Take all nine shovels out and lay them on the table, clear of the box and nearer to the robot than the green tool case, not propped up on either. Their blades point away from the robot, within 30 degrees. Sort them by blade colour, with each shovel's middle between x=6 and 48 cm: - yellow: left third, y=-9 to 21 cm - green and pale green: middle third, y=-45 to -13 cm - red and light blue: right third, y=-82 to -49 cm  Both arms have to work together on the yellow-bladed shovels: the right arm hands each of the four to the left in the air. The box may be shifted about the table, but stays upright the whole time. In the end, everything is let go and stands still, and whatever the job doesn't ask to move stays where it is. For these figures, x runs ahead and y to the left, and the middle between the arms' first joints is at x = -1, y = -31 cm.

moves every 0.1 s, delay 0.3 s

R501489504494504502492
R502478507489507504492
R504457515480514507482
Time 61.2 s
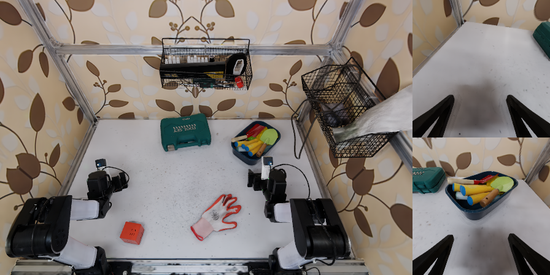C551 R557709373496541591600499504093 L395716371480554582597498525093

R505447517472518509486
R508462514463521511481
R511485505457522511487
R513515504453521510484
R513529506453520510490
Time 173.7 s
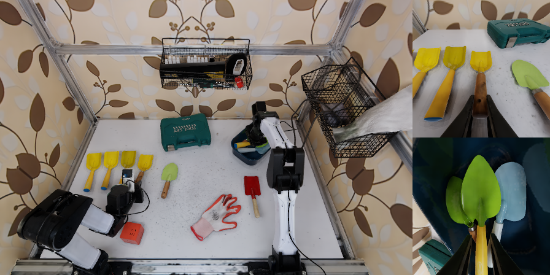C551 R554713415498594533530532410031 L423718365506545589600499494021

R498501500 L497517492493500503490
L497516492493500503490
L497516492493500502490
L497516492493500502490
L498514492494500502490
L498513492494500502490
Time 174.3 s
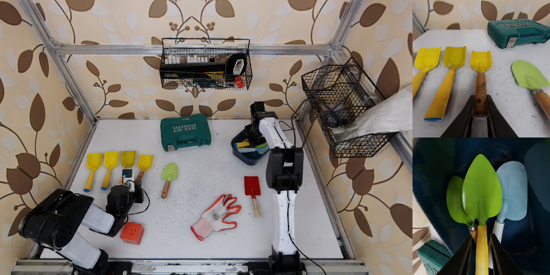C551 R553713415499594533530532410031 L423718365505545589600499494021

L498513492494500502490
L497513493494500502490
L498513493494500502490
L498513493494500502490
L498512493494500502490
L498512493495500502490
L498511494495500502490
L498509495496500502490
L498506496497500501490
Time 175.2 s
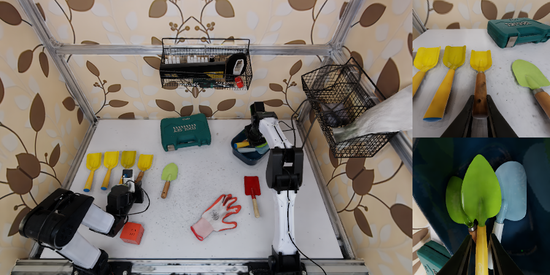C551 R553713415499594533530532410031 L423719365505546589600499494021

L498505497
L499503498
hold
hold
hold
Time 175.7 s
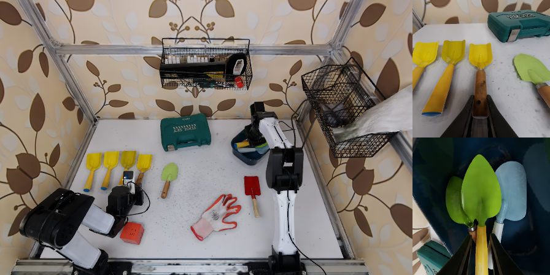C551 R553713415499594533530532410031 L423721363505549587600501494021

L501498501
L501497502
L501496502
L501496503
L502496503
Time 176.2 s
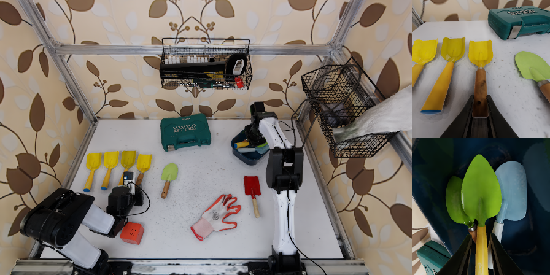C551 R553713415499594533530532410031 L423722363505551586600501494021

R500503501 L502496503
R500506502 L502495503
R500508504 L501496503
R500509504 L501496503
R500506504 L501496502
R500504505 L501496502
R500503506 L501496503
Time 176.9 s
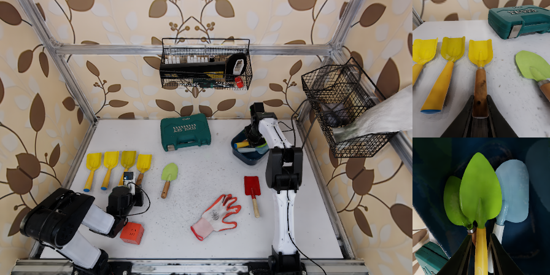C551 R553716415499595532530531410031 L423722363505551586600501494021

R500502505 L501496502
R500503505 L501496502
R500502506 L501496502
R500501505 L501496502
R500500504 L501496502
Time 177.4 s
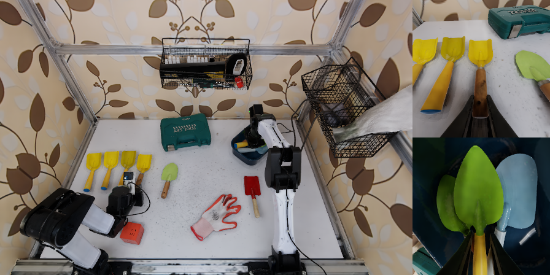C551 R553718416499595532530530410031 L423722363505551586600501494021

R500498503 L501496502
R500498503 L501496502
R500498503 L501497502
R500498503 L500498502
R500497503 L500498501
R500498503 L500498501
R500498503 L501498501
R500498503 L500498501
R499498503 L500498501
R499498503 L500498501
R499498503 L500498501
R500498502 L500498501
R500498501 L500498501
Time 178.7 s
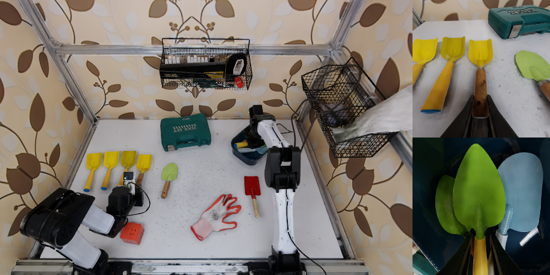C551 R553719417499595532530531410031 L423722363505551586600501494021

L500498501
L500498501
R500500498 L500498501
R500500497 L500498501
R500500497 L500498501
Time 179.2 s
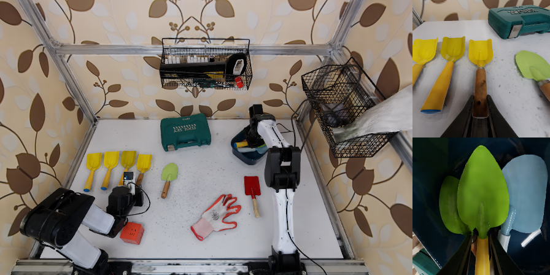C551 R553718418499594534530532410031 L423722363505551586600501494021

R500500497 L500498501
R500500497 L500498501
R500500498 L500498501
R501501498499500500469 L500498501501500500526
R501501498499500500469 L500498501501499500526
R500501499500500500482 L501497502501499500522
R500501499500500500482 L502490507505500499500
R500493499500500500483 L502478507505500499500
R500485499 L502465507505500499500
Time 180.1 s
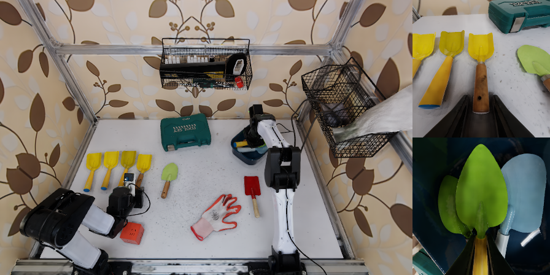C551 R553719417499594533530532410018 L422725361504554584600502494045

R500474500502500500490 L501451507505500498500
R500466501504500500490 L499446508504500499500
R500460500506500500490 L489457503
R500451500509500500490 L477469499495500501500
R500447502511500500490 L475484497494500502500
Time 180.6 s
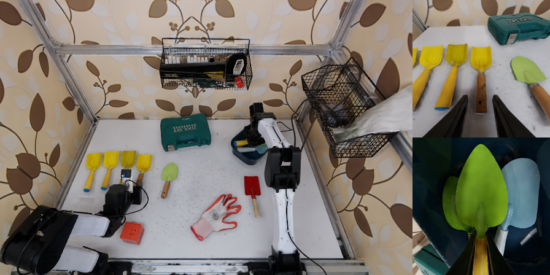C551 R553715417499594533530532410018 L423710363505547588600500494046

R501447504512500500490 L483490498495502501500
R500457502510500500490 L492493500497505501500
R500468501507500500490 L494489502499504500500
R500474501506500500490 L496483505503504500500
R500476501506500500490 L498479508505503500500
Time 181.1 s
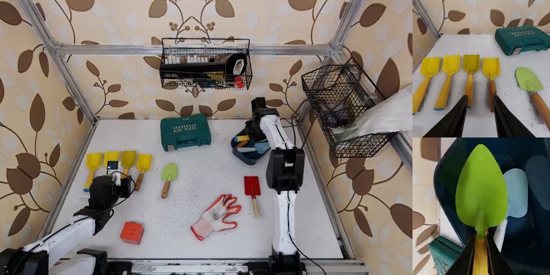C551 R553705417499592539530537412018 L413704362501553585600501498046

R500473501507500500490 L498479508506503500500
R500470501507500500490 L497478509506503500500
R500468501508500500490 L495477509506502500500
R500471501507500500490 L497477510506502500500
R500474501506500500490 L500479509507502500500
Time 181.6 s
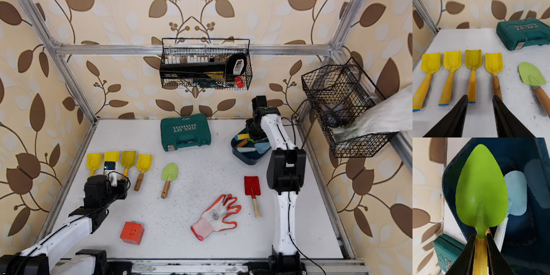C551 R553703417499592540530538413018 L410704361503555583600500496046

R500477501506500500490 L502481509507502500500
R500478501505500500490 L501481508507502501500
R500478501505500500490 L501482508506501501500
R500478501506500500490 L501482508506501500500
R500479501505500500490 L501483508506501500500
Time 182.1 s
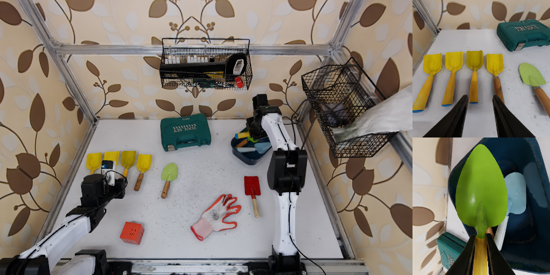C551 R553701417499591541530540413018 L410703361504555583600500496046

R500485501504500500490 L501487506505501500500
R500495502 L500492504503500500500
R500504502 L500495503
R500506502 L500496503
R500506502 L499498502
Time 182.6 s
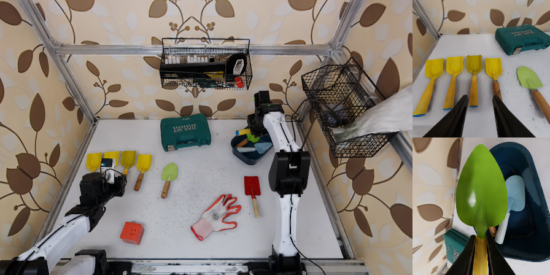C551 R553694417498589546529544415018 L410700363504552585600500495046

R500506501
R500506501
R500506500
R500506500
R500506500
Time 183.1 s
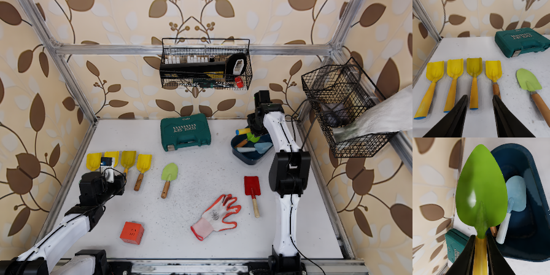C551 R553694418498589546529545416018 L410698363504551586600500495046

R500506500
R489506492498496498490
R477506485498491496490
R456504470497481493490
R439490461500474491490
R430474458504469490490
R430468459506467490490
R434476459505467489490
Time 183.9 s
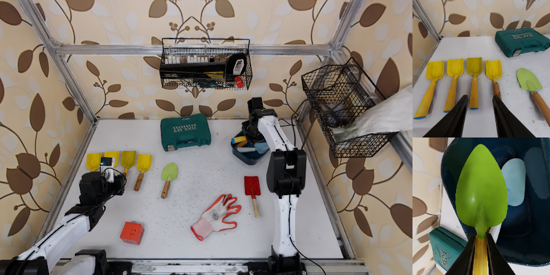C551 R543704409496593536543534416018 L410699363504551586600500495046

R438489457502467488490
R440500454501467487490
R440505454500467487490
R441507454501468487490
R441508457501468488490
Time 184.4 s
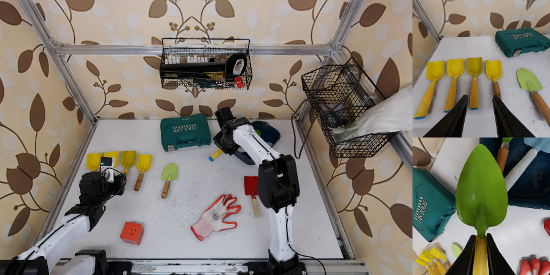C551 R512701391491594534578528444018 L410699363504551586600500495046

R445513459501469488490
R449519461499470488490
R461524469499476488490
R470523477499480490490
R483519488501488493490
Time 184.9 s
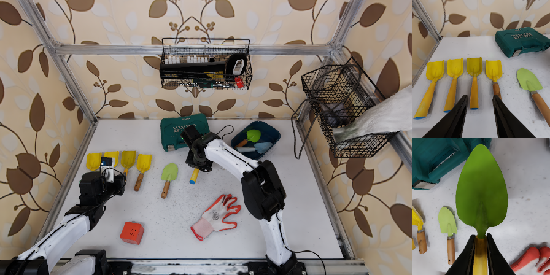C551 R484708371489595528598515486018 L410699363504551586600500495046

R490516497502493496490
R496516502503497498490
R500520502502498498490
R502522499
R501520500
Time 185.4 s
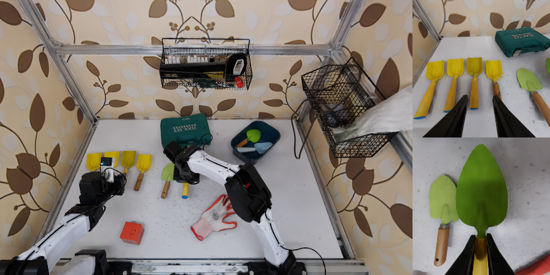C551 R477716366491596526600510498018 L410699363504551586600500495046

R500513500
R500507500
R501503500
R502502499
R503503498500499497518
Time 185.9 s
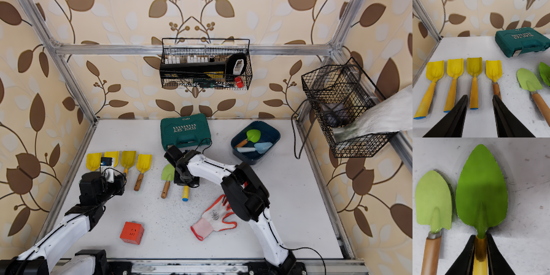C551 R477722366491596526600510499018 L410699363504551586600500495046

R503503497500499497518
R503503497500499497516
R502503497
R502503497
R502503497
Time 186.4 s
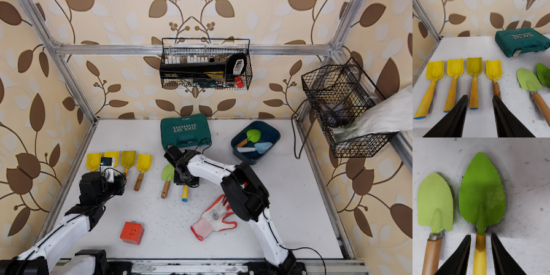C551 R476722367492596528600509500035 L410699363504551586600500495046

R503502498
R502501498
R502501498
hold
hold
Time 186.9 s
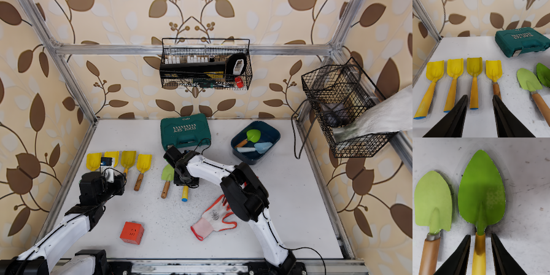C551 R477723366493596527600508500035 L410699363504551586600500495046

hold
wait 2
R500488498
R501477496
R502455498500501501500
R501431502501502503500
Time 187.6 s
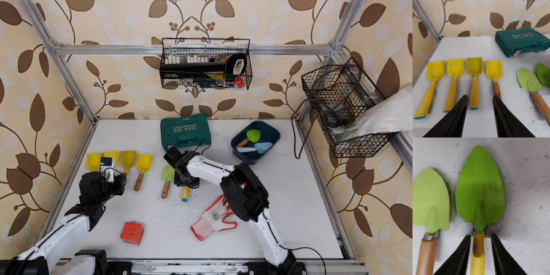C551 R478723365494596526600506500035 L410699363504551586600500495046

R508419511503509505500
R518418514504517506500
R540435519502525505500
R558450527501531504500
R574466535500537504500
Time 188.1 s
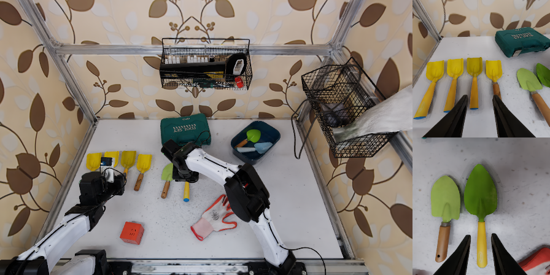C551 R477707366494596526600507497035 L410699363504551586600500495046

R578471540502540505500
R577474542503541506506
R576474543505540506506
R574475545506539506505
R575482544505539505500
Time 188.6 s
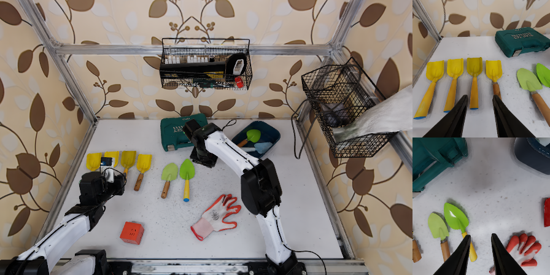C551 R504700379504597523589507455037 L410699363504551586600500495046

R572493542503540504500
R570504538500541504500
R561517531499537504500
R554525525500533503500
R540530516500527502500
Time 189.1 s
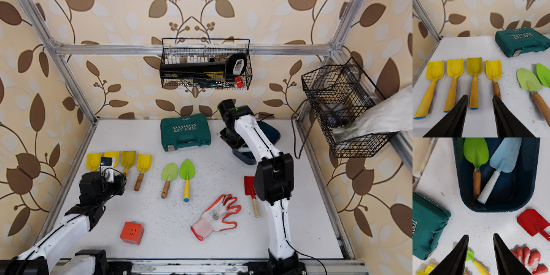C551 R533696399510596525556515418042 L410699363504551586600500495046

R529529514502524502500
R517520512503518502500
R512515511504514502500
R509508509503510501500
R507504506503507500500
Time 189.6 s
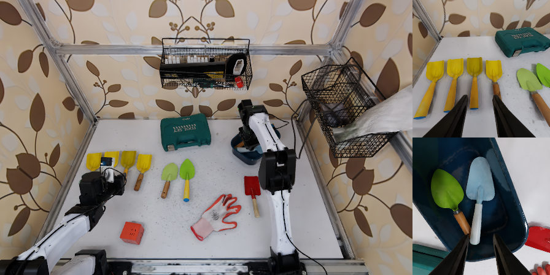C551 R549708404515597517526513404042 L410699363504551586600500495046

R507501505502505500500
R507499504502504500500
R507499504502504500500
R507499504502504500500
R506499503502503500500
